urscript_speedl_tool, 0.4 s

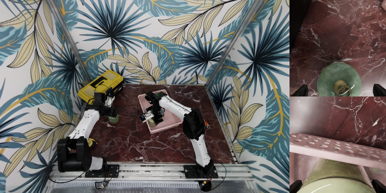R 76 813 423, -11 99 -9, -48 2 88, 89. L -226 748 456, 15 85 51, 96 0 -29, 88. Camera 880, 1 79 62, 100 -2 0

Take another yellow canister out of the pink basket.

speedl(in_tool([0.003, 0.001, -0.001, 0.00, 0.00, 0.00]), a=5) # right
rq_move(0) # right
speedl(in_tool([-0.001, -0.002, -0.001, 0.00, 0.00, 0.00]), a=5) # left
rq_move(0) # left
